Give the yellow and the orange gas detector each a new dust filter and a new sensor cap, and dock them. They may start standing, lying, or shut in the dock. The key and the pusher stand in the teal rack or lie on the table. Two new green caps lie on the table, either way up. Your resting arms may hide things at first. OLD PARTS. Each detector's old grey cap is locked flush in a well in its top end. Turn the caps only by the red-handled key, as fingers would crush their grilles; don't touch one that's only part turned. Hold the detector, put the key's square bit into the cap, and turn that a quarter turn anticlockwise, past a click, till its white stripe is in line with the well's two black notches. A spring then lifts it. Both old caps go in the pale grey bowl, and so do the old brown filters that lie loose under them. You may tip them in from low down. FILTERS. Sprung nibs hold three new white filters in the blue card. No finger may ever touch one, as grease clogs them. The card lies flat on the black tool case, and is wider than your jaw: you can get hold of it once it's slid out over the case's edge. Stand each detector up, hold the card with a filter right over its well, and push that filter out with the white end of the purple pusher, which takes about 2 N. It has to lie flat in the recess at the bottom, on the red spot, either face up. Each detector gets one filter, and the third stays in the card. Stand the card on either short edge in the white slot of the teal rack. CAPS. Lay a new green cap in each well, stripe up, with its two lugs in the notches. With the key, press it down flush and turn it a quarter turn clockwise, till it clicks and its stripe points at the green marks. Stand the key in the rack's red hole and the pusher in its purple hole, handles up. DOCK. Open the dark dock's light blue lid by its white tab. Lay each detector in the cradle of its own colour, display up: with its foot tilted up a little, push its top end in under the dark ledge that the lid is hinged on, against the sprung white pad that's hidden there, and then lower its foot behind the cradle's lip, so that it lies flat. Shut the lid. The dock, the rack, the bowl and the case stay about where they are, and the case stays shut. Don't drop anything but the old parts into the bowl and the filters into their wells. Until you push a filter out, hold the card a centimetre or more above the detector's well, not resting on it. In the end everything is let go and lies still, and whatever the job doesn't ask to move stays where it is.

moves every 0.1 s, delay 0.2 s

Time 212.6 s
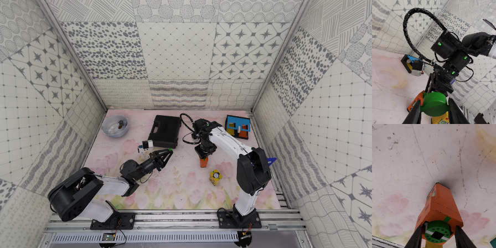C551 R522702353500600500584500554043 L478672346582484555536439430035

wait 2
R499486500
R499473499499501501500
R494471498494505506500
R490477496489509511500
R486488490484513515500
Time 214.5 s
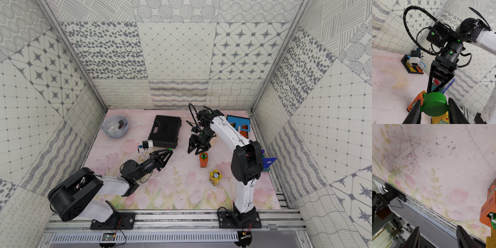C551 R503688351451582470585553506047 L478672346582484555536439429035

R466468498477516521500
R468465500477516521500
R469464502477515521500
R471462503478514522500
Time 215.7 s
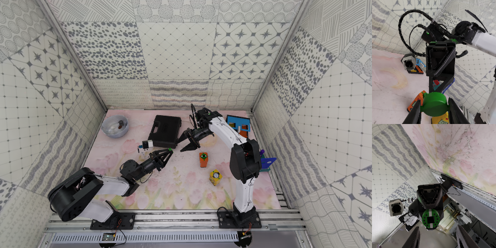C551 R486673351416541463554570453047 L478672346582484555536439429035

R498487497501500504500
R499490498
R500494499
hold
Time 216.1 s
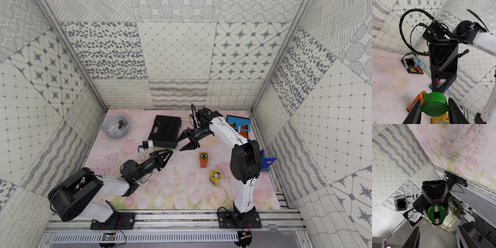C551 R485670350414537463551571452047 L478672346582484555536439429035

R500503501
R500503501
R500503501
R500503501
R500503501
R500503501
R500503501
R500503501
R500502501
R497504499500499500500
R495506498501499502500
R491509496502498504500
R488511493502497505500
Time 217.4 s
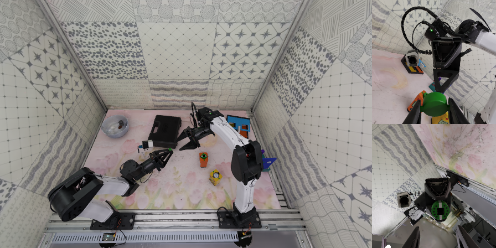C551 R485668350414536464550573453047 L478672346582484555536439429035

R488507492502497505500
R489502493501498504500
R490499494501499504500
R491498494
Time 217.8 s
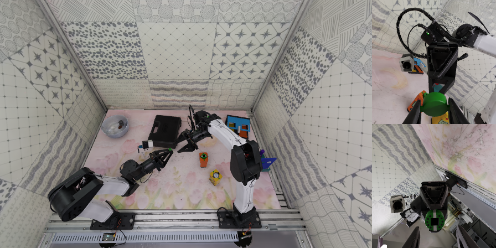C551 R483672349414535463550574455047 L478672346582484555536439429035

R491497493
R491495493
R491494493
R494494494
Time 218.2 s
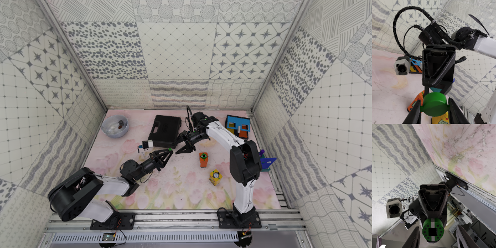C551 R480674348414534462549575456047 L478672346582484555536439429035

R496494495
R498493496
R499494495
R500494494
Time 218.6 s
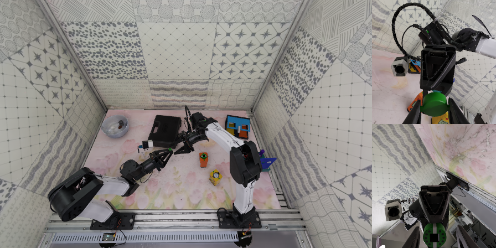C551 R478675348414534463549575456047 L478672346582484555536439429035

R500494494
R499494495
R499495497
R500498499
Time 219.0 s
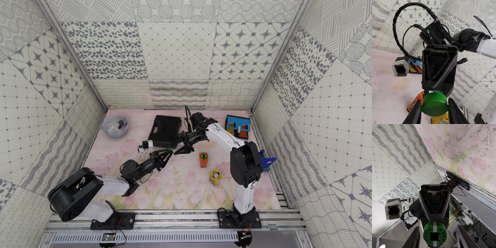C551 R478674347413533463548576456047 L478672346582484555536439429035

hold
hold
hold
R500501500
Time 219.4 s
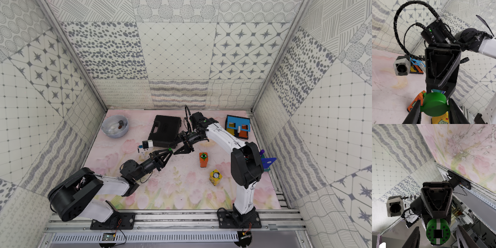C551 R478673347413532462547576456047 L478672346582484555536439429035

R499502501
R499502501
R499502501
R499502501
R499502501
R499502500
R499502500
R499502500500501499472
R499501500500500499472
R500500500500500499484
R500500500501500499492
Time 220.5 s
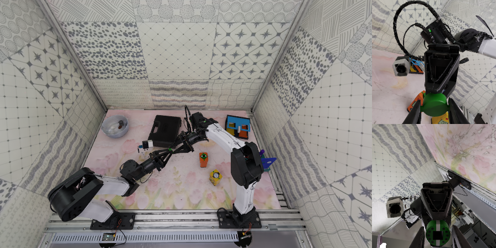C551 R478673347413532462547576456032 L478672346582484555536439430035

R500500500501500499492
R500499500501500499492
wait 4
L500500500500500500525
L500501500500500500525
L500501500500500500517
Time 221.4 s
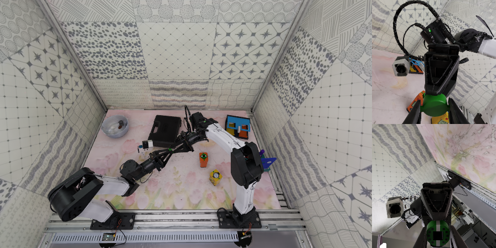C551 R478673347413532462548576456029 L478672346582484555535439429038

R501499502
R501499502
R501499502 L500502500
R501499502
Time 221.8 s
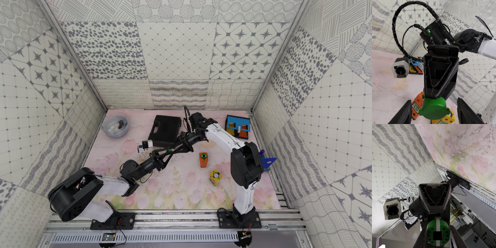C551 R478673346414534462549575456029 L478671346582484555535439429058

hold
L492503495
L485505490
L478506486
L476503482
R505500498500502497490 L484498485
R511500496501504492490 L493497489
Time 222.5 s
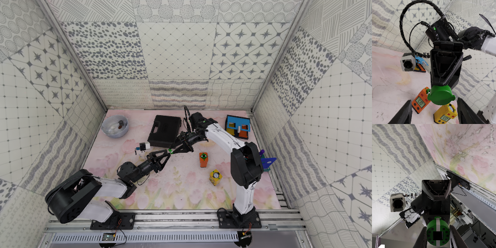C551 R478673346414534462549576456029 L473674344581486557537438431058

R520502493502508485490 L499498493
R529505489501511479490 L499498494
R534511488500514475490 L499498495
R536517489499515473490 L499499495
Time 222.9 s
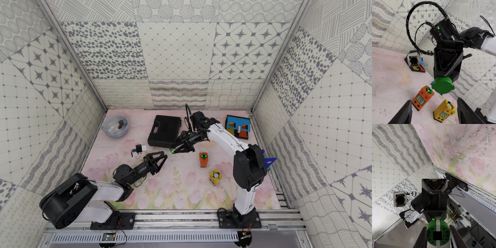C551 R480671345414540466551575458029 L471674342581485556537439430058

R537522490499516471490 L499500496
R538525490498516470490 L499500497
R539526490498516470490
R540527489499516470490
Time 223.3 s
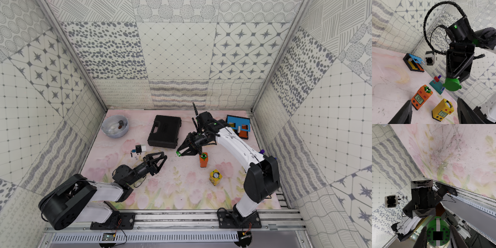C551 R489671342421558479561566455029 L470673341582484555536438430058

R540528489499517470490
R540528488499517470490 L500503501
R540528488500517470490 L500503501
R540528488500516470490 L500503501
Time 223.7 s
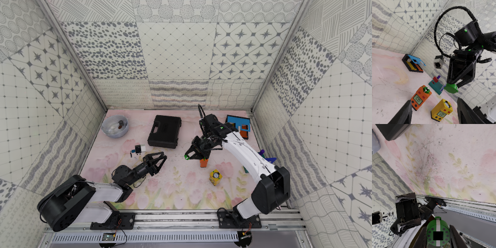C551 R500675339436576492568552448029 L470673341582483555535439429058

R542528488500517470490 L500503501
R542528489500517470490 L500503501
R543528488501517470490 L500502501
R544528488501517470490 L501502500
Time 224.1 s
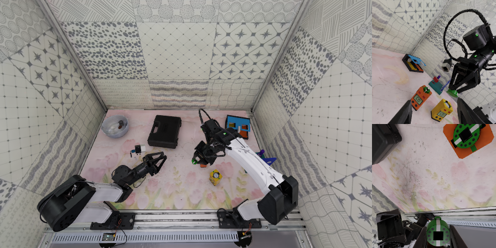C551 R509680336455589501572537441029 L470673341582483555535439429058

R545528489502518470490
R546528489503518470490
R544527490503517471490
R541525491503516473490
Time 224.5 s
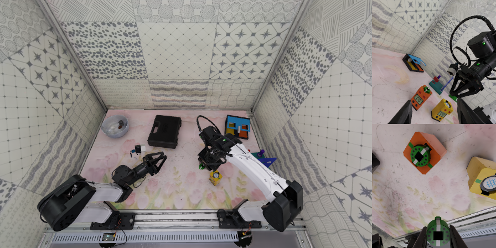C551 R519686332478597508571522433029 L470673341582484555535439429058

R537521493503514476490
R529515496503511482490
R526512496503509484490
R524511496502508485490
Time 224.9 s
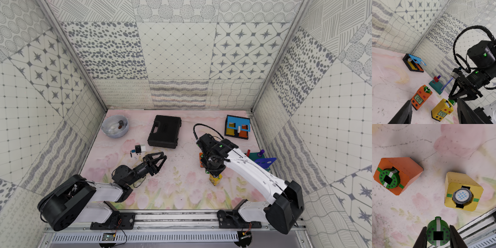C551 R527692329498599512566510426029 L470673341582484555535439429058

R523512494501508485490
R523512494501507486490
R522512494501507486490
R522512494501506486490
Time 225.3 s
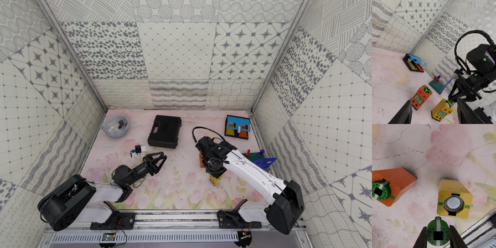C551 R530693329506599514562507422029 L470673341582484555535439429058

R521511494501506487490
R520510495501505488490
R518508496500504489490
R515506497500503491490
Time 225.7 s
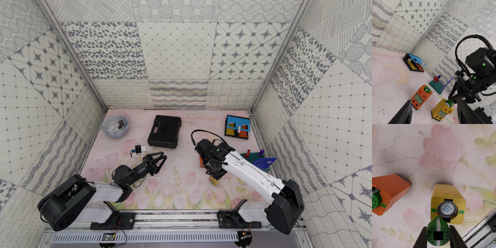C551 R533695328513598515560504420029 L470673341582484555535438430058

R514505496500503491490
R514505496500503492490
R514506496499503492490
R512505497499502493490
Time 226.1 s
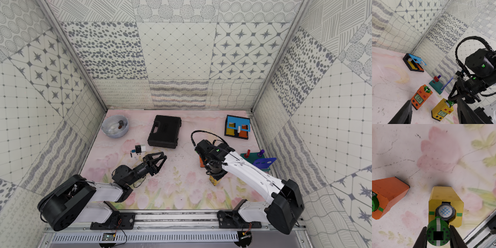C551 R534696328515598515559504419029 L470673341582484555535438430058

R508503498499501495490
R505502499500501496490
R502502499
R500502499
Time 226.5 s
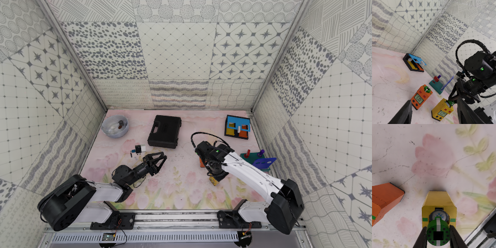C551 R536697327520597515557501418029 L470673341582484555535438430058

hold
hold
hold
hold
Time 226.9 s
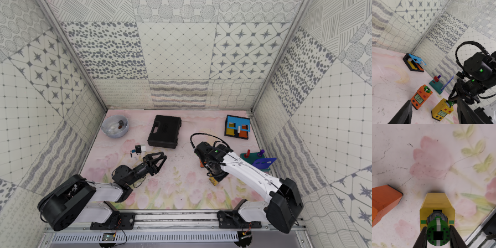C551 R537697327522596515557499418029 L470673341582484555535438430058

R501503500
R502506501499501501490
R502507502
R500504504
R498502504
R498501504
R498501504
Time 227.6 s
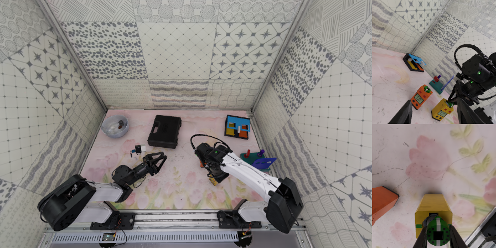C551 R538699327523596513556498417029 L470673341582484555535438430058

R498501503
R498501503
R498501502
R498500501
